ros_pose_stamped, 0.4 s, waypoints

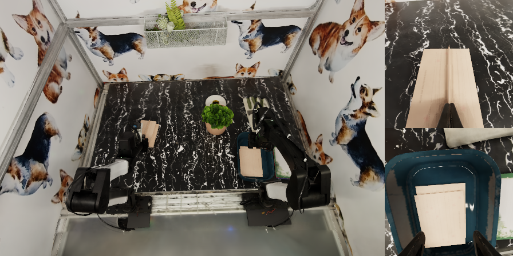R 225 -291 112, 16 -7 -98, -17 -98 4, 58. L 321 261 67, 82 -15 -55, -18 -98 0, 2. Camera -191 1 983, 52 1 -86, -3 -100 -3
right_pose: {position: {x: 0.2254, y: -0.2908, z: 0.1120}, orientation: {x: 0.992, y: -0.084, z: 0.085, w: 0.029}}
right_gripper: {position: 0.0584}
left_pose: {position: {x: 0.3213, y: 0.2610, z: 0.0672}, orientation: {x: 0.877, y: -0.076, z: 0.472, w: 0.044}}
left_gripper: {position: 0.0022}

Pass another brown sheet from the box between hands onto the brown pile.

right_pose: {position: {x: 0.2309, y: -0.2867, z: 0.1072}, orientation: {x: 0.994, y: -0.062, z: 0.086, w: 0.014}}
right_gripper: {position: 0.0579}
left_pose: {position: {x: 0.3306, y: 0.2622, z: 0.0794}, orientation: {x: 0.867, y: -0.072, z: 0.491, w: 0.043}}
left_gripper: {position: 0.0000}
